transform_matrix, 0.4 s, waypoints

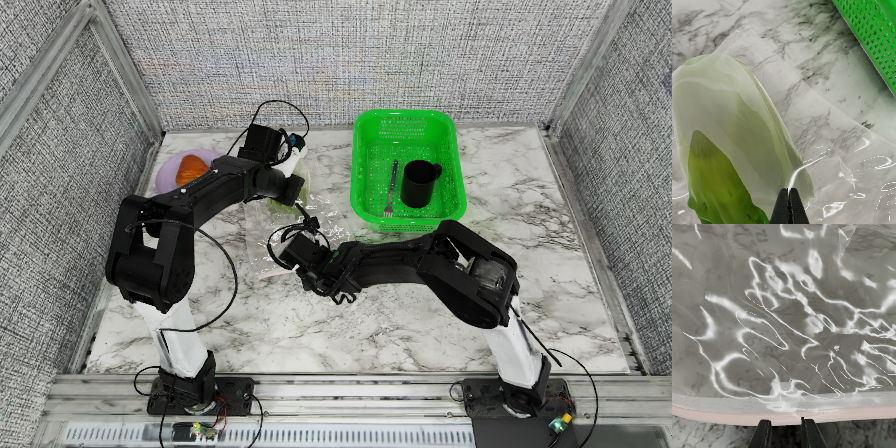R 286 83 14, 56 18 -81, 30 -95 0, 15. L 439 144 110, 50 -31 -81, -50 -86 2, 0. Camera -174 17 863, 56 3 -83, 1 -100 -3
right matrix: 0.771 0.305 0.559 0.286 0.249 -0.952 0.176 0.083 0.586 0.004 -0.810 0.014; gripper: 0.015
left matrix: 0.709 -0.501 0.496 0.439 -0.397 -0.865 -0.308 0.144 0.583 0.021 -0.812 0.110; gripper: 0.000

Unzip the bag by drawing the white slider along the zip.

right matrix: 0.768 0.253 0.588 0.299 0.209 -0.967 0.144 0.043 0.605 0.012 -0.796 0.020; gripper: 0.000
left matrix: 0.728 -0.481 0.489 0.437 -0.399 -0.877 -0.268 0.155 0.557 0.000 -0.830 0.104
